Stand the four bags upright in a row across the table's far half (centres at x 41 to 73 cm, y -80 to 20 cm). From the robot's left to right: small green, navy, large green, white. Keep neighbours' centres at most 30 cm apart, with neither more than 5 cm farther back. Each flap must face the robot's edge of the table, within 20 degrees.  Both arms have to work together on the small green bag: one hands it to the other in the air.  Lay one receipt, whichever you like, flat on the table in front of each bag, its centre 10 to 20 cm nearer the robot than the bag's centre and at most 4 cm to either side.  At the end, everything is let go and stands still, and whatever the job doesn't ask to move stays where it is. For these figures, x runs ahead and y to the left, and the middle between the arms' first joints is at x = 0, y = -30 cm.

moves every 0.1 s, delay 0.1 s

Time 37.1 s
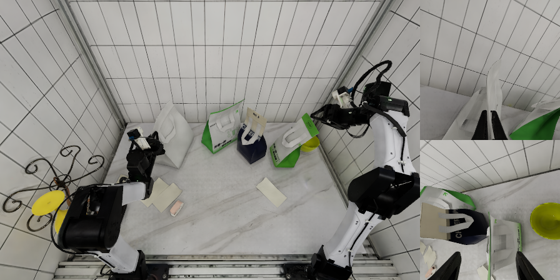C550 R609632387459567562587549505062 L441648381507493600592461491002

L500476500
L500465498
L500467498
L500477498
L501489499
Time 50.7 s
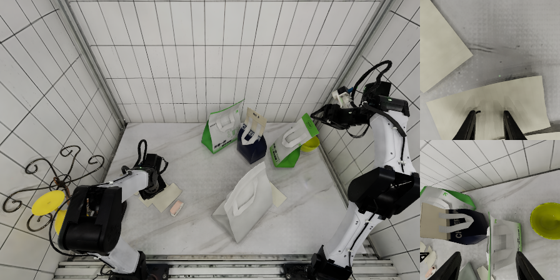C550 R609632387459567562587549505062 L435702340484596524581499558028

L500506492497503500500
L504506500497506500500
L508506509497508501500
L515506524497512500500
L522506535497516500500
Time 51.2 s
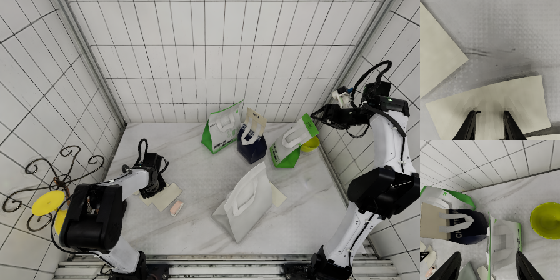C550 R609632387459567562587549505062 L436703343485596524583499555028

L529506538497519500500
L533507536497521500500
L537507532496521500500
L539507530495521500500
L545507525495521500500
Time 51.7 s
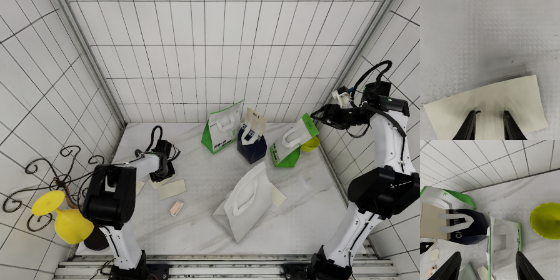C550 R609632387459567562587549505062 L446703363489595529593500537028

L550507519495521500500
L556508505494520500500
L559508494494518500500
L558508479494513500500
L555508468494509501500
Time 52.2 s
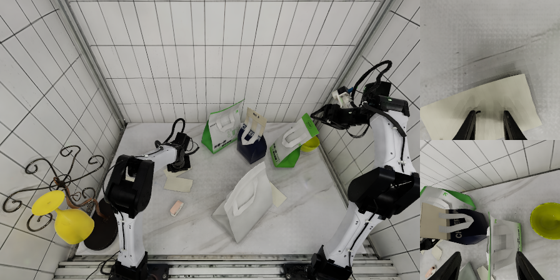C550 R609632387459567562587549505062 L469703369496595531599500513028

L549508459495504501500
L544508452495501501500
L537508445495498501500
L534508441494496501500
L530507440494494501500
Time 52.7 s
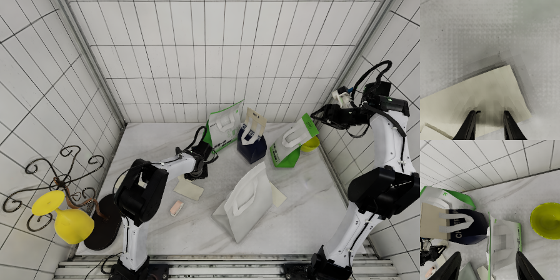C550 R609632387459567562587549505062 L488703356497595532600499510028

L527507440495493501500
L520507443495493502500
L514507447494492502500
L507507456494493502500
L502507462494494502500
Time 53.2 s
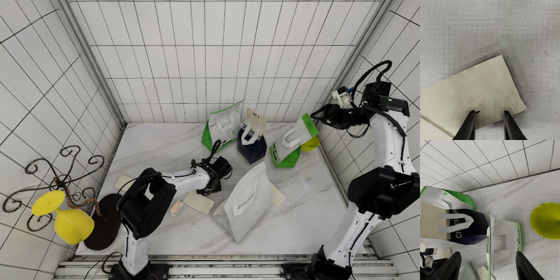C550 R609632387459567562587549505062 L498703343497594533599498515028

L497507470494496503500
L495507475494497503500
L493507479494498503500
L493507480494499503500
L494499482495500503500
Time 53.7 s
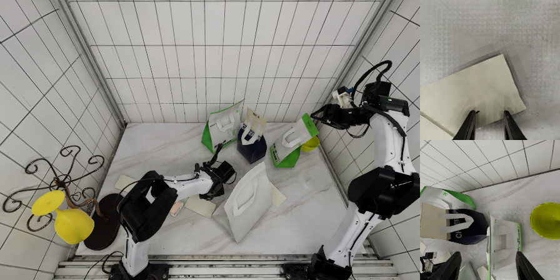C550 R609632387459567562587549505062 L499703340496594533598497519028

L496492485496501502500
L496492487497501502500
L497493491
L498493495
L499493496
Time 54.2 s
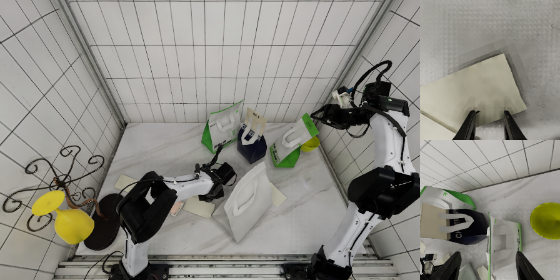C550 R609632387459567562587549505062 L498703337495596529598500519028

L499493497
L499493497
L500493498
L501495500
L501497501
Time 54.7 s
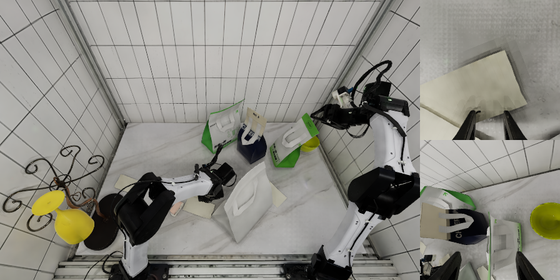C550 R609632387459567562587549505062 L498701336495596529598499518028

hold
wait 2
R496506506 L500489502
R492513512 L500478503501500501500
R487523520 L499455510507503503500
R482530526 L499435519513506505500
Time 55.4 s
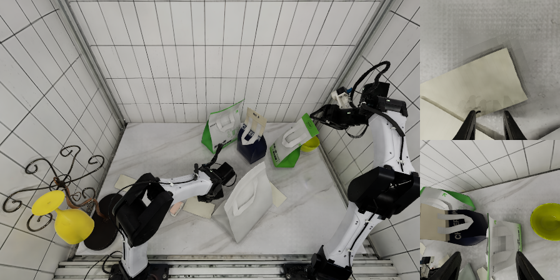C550 R608635389459567562587549505062 L498697336494596529598500518028

R483528528 L496420524520509509500
R487526528 L491416526524511514500
R496521522 L489417521527511517500
R501520515 L489418517529511518500
R503517510498501500487 L496419510532511517507
